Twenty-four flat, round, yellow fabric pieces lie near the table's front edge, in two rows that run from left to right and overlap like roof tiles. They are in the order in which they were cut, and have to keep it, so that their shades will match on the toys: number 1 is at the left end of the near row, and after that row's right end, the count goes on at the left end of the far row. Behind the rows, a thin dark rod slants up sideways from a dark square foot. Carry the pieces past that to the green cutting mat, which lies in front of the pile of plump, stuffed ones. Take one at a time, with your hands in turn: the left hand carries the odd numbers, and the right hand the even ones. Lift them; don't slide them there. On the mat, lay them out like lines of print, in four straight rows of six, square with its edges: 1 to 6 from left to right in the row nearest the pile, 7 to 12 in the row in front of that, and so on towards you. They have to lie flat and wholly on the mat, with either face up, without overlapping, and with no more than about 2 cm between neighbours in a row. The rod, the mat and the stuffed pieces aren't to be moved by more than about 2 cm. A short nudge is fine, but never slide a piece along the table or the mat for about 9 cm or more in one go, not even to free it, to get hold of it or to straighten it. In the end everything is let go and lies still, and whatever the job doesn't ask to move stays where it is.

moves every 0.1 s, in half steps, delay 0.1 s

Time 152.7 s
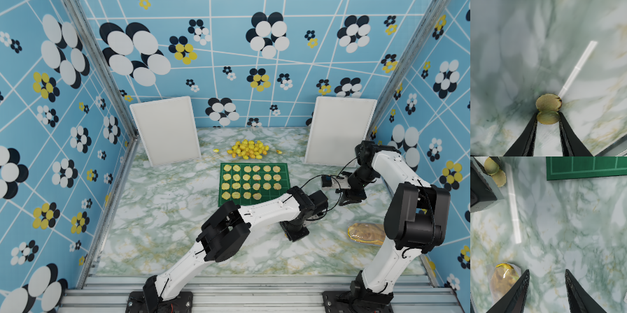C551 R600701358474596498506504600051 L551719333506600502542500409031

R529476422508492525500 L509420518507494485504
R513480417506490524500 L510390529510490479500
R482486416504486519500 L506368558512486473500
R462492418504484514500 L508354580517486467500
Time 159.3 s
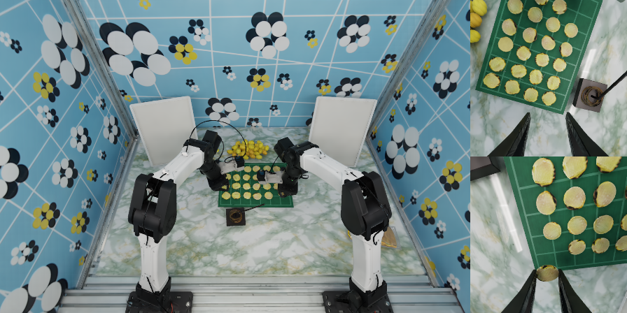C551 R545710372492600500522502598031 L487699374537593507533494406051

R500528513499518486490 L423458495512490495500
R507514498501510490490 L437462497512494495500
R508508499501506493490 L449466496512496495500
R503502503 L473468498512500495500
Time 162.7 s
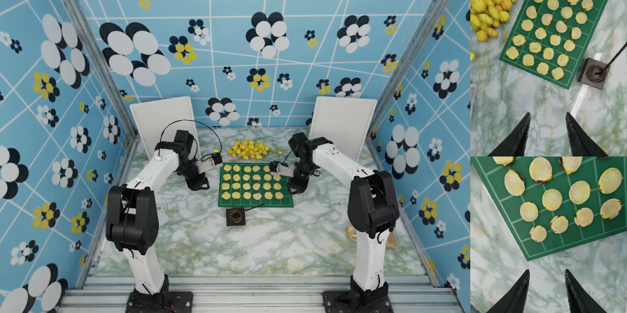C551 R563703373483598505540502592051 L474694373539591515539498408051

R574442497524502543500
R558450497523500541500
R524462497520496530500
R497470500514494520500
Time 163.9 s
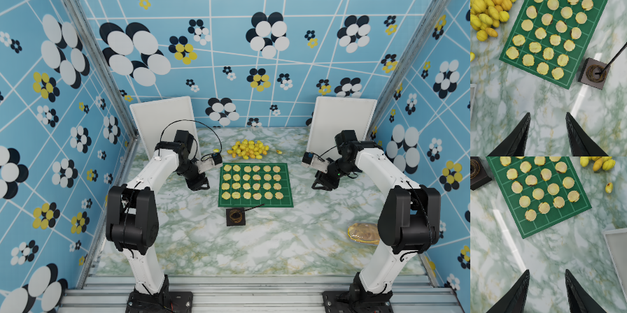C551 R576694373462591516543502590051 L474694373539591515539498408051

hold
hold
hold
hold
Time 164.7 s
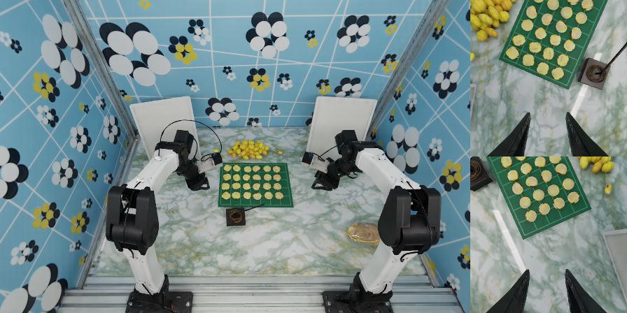C551 R575694373462591516542502591051 L474694373539591515539498408051

hold
hold
hold
hold
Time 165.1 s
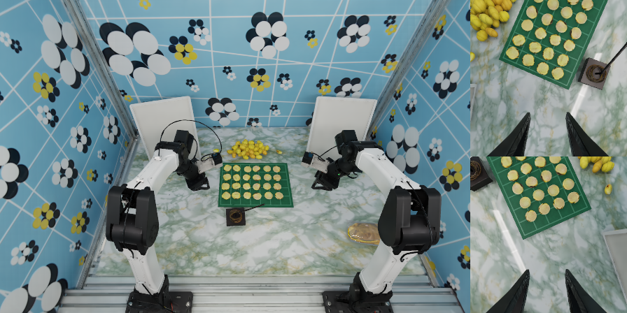C551 R575694373462591516542502591051 L474694373539591515539498408051

done
